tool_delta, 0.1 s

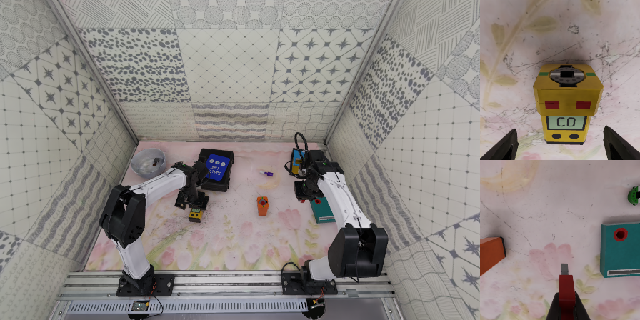R 263 728 396, 0 99 17, 100 0 0, 11. L -200 818 385, -3 99 -10, 99 2 -11, 85. Camera 878, 0 78 63, 100 -1 0

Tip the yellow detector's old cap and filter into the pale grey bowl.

R500500500500500500489 L509504527500504499499
